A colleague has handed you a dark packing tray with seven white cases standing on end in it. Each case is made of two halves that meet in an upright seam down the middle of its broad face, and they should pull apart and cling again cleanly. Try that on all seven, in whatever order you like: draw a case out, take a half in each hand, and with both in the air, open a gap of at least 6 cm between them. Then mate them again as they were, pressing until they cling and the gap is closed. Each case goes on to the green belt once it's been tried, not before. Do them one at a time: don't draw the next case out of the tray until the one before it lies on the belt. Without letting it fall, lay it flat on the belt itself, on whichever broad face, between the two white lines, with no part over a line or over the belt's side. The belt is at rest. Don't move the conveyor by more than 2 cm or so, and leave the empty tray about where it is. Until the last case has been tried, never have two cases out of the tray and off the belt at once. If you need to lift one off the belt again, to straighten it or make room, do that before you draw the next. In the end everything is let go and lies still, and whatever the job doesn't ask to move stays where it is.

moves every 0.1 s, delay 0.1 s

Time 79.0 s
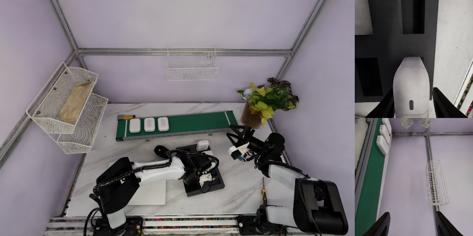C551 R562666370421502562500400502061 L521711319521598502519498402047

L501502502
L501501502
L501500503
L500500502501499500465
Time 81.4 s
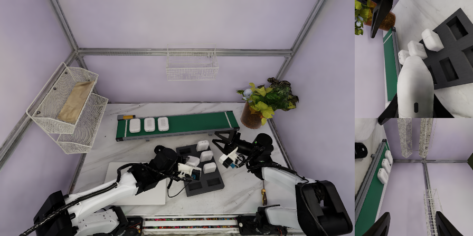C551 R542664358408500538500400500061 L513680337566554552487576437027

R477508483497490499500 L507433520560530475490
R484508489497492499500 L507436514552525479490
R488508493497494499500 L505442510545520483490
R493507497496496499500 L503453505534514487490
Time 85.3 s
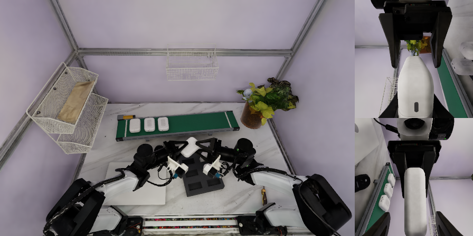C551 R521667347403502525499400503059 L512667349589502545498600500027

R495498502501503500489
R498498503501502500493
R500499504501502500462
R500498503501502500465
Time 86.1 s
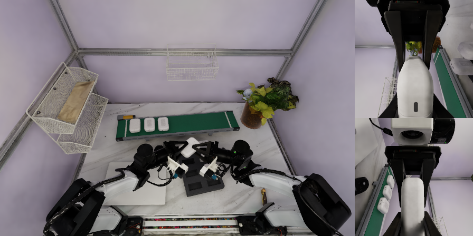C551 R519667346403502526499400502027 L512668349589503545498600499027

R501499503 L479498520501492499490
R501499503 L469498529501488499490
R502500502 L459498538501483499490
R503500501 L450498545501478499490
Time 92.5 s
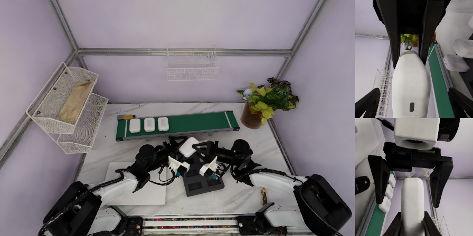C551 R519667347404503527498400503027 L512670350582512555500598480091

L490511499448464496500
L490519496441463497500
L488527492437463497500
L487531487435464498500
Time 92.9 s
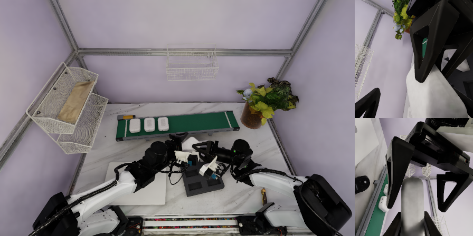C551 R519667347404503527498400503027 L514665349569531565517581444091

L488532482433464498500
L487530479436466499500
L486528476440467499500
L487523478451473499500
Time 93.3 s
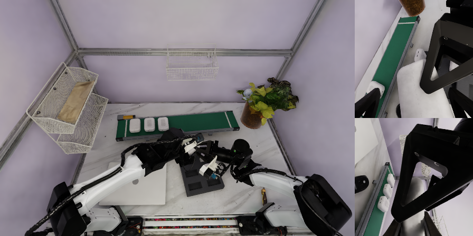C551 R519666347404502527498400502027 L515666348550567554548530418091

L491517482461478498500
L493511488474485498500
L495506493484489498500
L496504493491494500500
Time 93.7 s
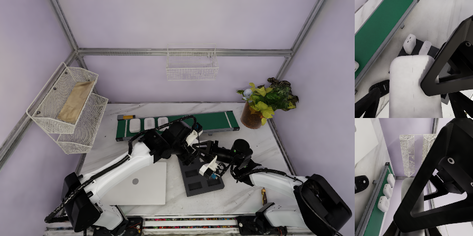C551 R519666347404503527498400502027 L515668346545579543563506423091

L497503494494498500500
L498502495496500501500
L498502495497501501500
L498502496
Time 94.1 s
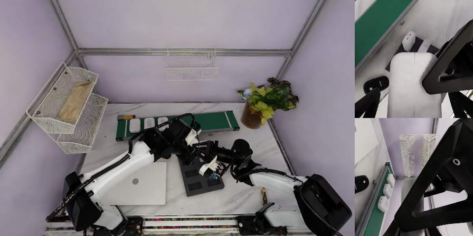C551 R519666347404503527498400502027 L514668346544580540567501426091

L498502496
L499501497
L499501498
hold
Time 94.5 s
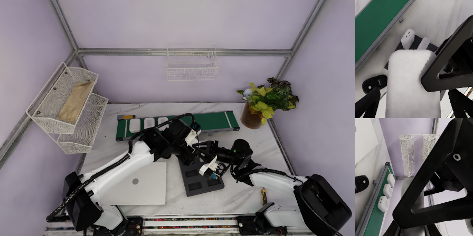C551 R519666347404503527498400502027 L514668345544581539566500425091

hold
hold
hold
L500500500500500501460
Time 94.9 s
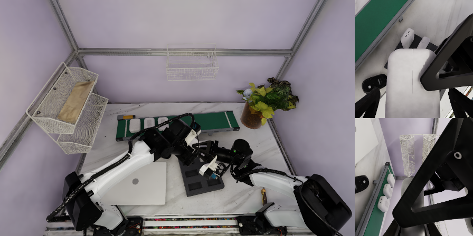C551 R519666347404503527498400502027 L514668345544581539566500425091

L500500500501500501460
L500500500501500501471
L502499499500501500485
L501499500500500500485
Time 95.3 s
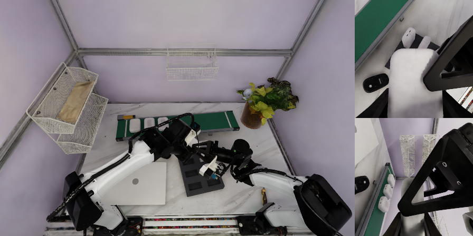C551 R519666347404503527498400503027 L513669345543582539567500426060

L501499500501500500485
R500500500501501500539
R500500500501501500539
R506500500500498500526 L500500508501497499490
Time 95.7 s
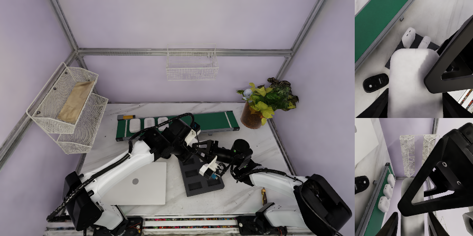C551 R519666347404503527498400503051 L513669345543582539567500426060

R512500499500496501500 L499501515502495499490
R529500505500495501500 L497504531502488499490
R544500512500496501500 L494505547504481499490
R549498514500498500500 L490508567505471499490
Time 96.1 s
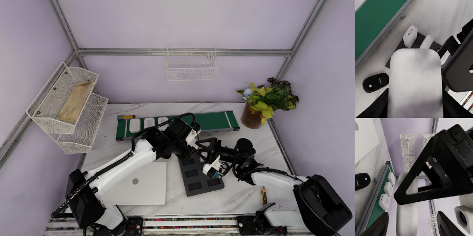C551 R527667351404502528498400502065 L513672350538583540571501430060

R545498511500498500500 L487511579505465499490
R532499505499497500500 L485513585504461499490
R522501503498497500500 L482515586504459499490
R510501500498497500500 L481516584504458499490
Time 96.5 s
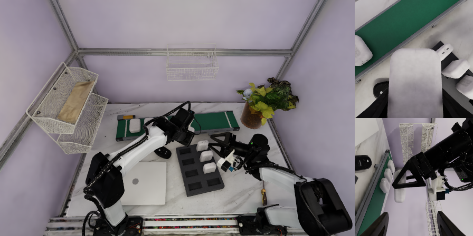C551 R540666355405501531499400501065 L510680375520584550590504457060

R505501500 L479517582504458500490
R502501500 L481520577504461499490
R502501501 L483525572504463498490
R502501502 L486531550503472497490
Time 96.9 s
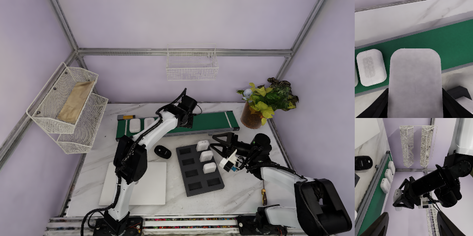C551 R540666355404501529499400501065 L509686399504582557599503488060

R502501502 L489536532503480497490
R502501502 L489531511501487499490
R501501502 L491523505501491500490
R500501502 L492515504501494501490
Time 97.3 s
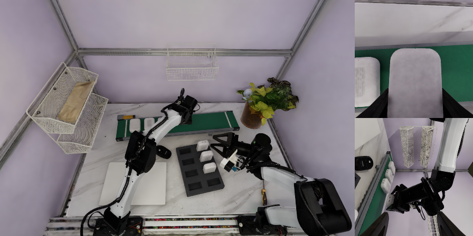C551 R541666355404502529499400501065 L507697409496582556600501506060

R500500502 L492510503501495501490
L492508504501496501490
L492508503501496502490
L492507503501496502490
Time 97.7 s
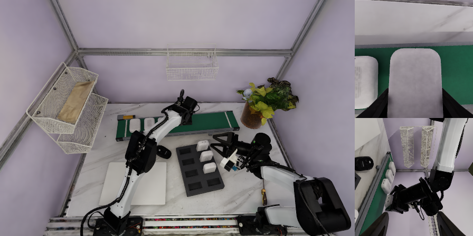C551 R541666355404502528499400502065 L508697409496582557600500507060

L491507503501496502490
L492507502501496502490
L494505502500497501490
L497502502
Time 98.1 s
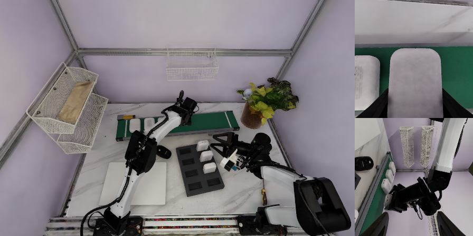C551 R541666355404502528499400502065 L506699409494582557600501509060

hold
L500498501
L501497500
L501496500
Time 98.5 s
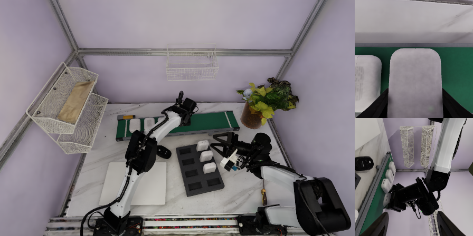C551 R541666355404502529499400502065 L505700409492582557599502511060

L501496500
L501496500
L501496500
L501497500
L501497500
L501497500
L501497500
L501498500
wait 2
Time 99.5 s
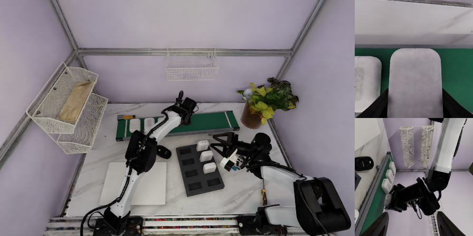C551 R541666355404502529499400502065 L505699410493582557599501511060

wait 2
L501504500501500500490
L502507502502500499490
L502515503
L502522502
L501524501
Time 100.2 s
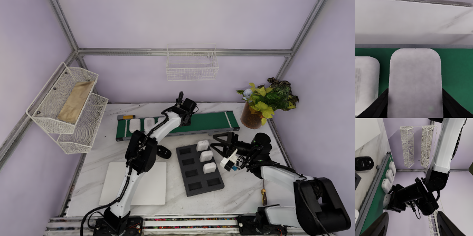C551 R541666355404502529499400502065 L506702410493582557599501511060

L501524500501500500490
L500520500
L500516500500500500490
L500513500
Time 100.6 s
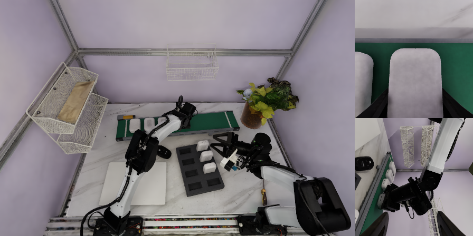C551 R541666355404502529499400502065 L505707409493582557599501511060

L500511500
L499512499499500501514
L499512498499500501512
R501505502495502498500 L498506496498500502510
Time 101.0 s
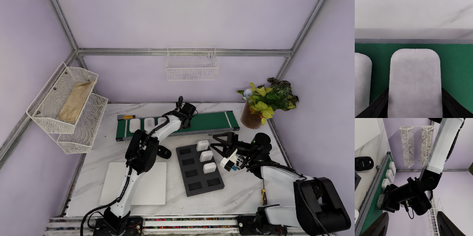C551 R541666355404502529499400502065 L506707410493581558599500511066

R502511503489504497500 L496500494497500503500
R504514507484507492500 L498474498503502502500
R506514509483510489500 L502447504510504501500
R509516513477514482500 L500433493521514506500
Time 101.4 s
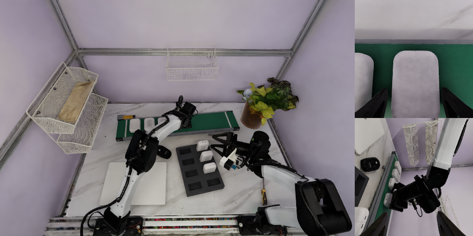C551 R541669358406510532494401515065 L505705410493581559599501510071

R512525513470516476500 L496423481530524511500
R515535512461519470482 L494430469536532516488
R517544507454519466482 L502437470540538517488
R518551503448519464490 L508449472543542518493
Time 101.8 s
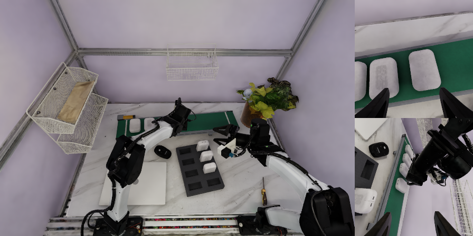C551 R545668367419540542479412542048 L500688399502563577598514486060

R521554499445520463500 L509456471545544519500
R521550495444520464500 L511455469547545520500
R521544491445520465500 L511448466550546519500
R518539489447519468500 L507444464552546519500
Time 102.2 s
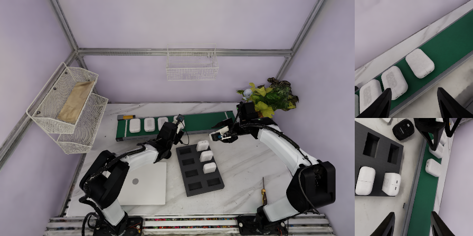C551 R548677374442576530468445577048 L499686387524542588583539459060

R516536486449518470500 L503443461553545519500
R508536487460515477500 L503451455552546520500
R501535489471512484500 L504460449549547522500
R498529484481508490500 L504469444547547523500
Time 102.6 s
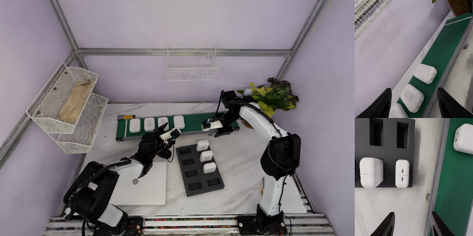C551 R550689379468595501476491597048 L493677377557512582550574455060

R495521486489504495500 L505474440545548523500
R496511487494502498500 L505480439541547521500
R497508487495500499500 L505485439538546520500
R498507487495499499500 L504490446532539517500
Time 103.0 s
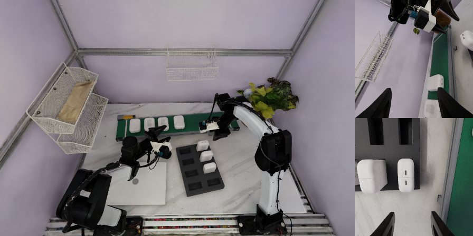C551 R549693378471596496480498598048 L490670366582500557518595474060

R497505489496499499500 L503494454526532514500
R497504489496499499500 L502496467520523511500
R497504489496499499500 L501495478517515508500
R497504489496499499500 L501497485511510505500
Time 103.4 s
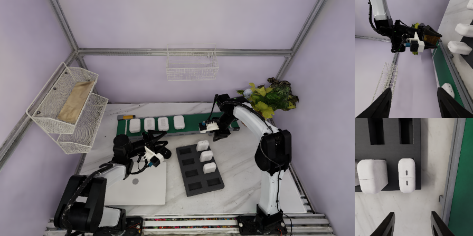C551 R549693378471596496480498598048 L489667358593500537503600494060

R498504490496499499500 L501500488506507503500
R499503492497499499500 L501501491503505502500
R501501495 L501500492502504501500
R501501497 L501500493501503501500
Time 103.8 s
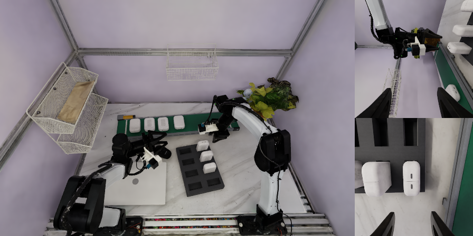C551 R548694376472596493479501598048 L489667357594500534500600499060

L501500493501503501500
L500500494
L500501496
L500502498
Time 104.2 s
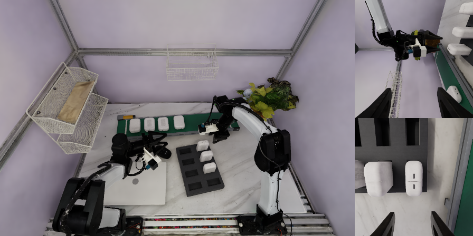C551 R549694375472596492479502598048 L489666355595500532499600500060

L500502499
hold
hold
R493505504502500501500
R486511508503500502500
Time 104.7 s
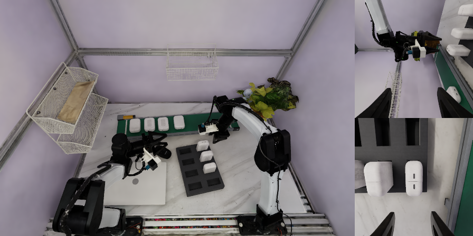C551 R549694375472596492479502598048 L490666355595501531499600500060

R481525508504500502500
R478536508504500502500
R482540505502501501500
R486537505501501501500
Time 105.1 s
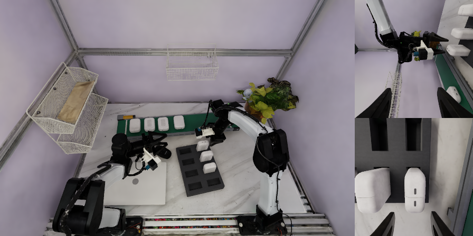C551 R544703374472596492477502597048 L490666355595501531499600500060

R490527506
R494520505500502501500
R495512505
R496508505
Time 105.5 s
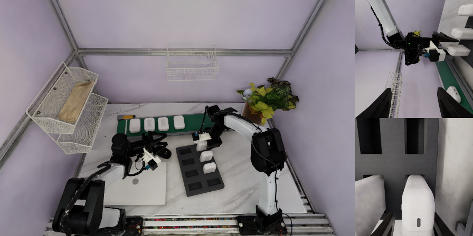C551 R542709374472596492478502598048 L490666355595501531499600500060

R497507503
R497507502
R497506502
R497505502
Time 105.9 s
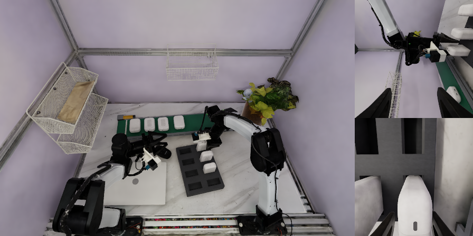C551 R542709374472596493479501598048 L490666355595501531499600500060

R498504501500500500465
R498501501500500500465
R499499501500500500481
R499499500500500500486
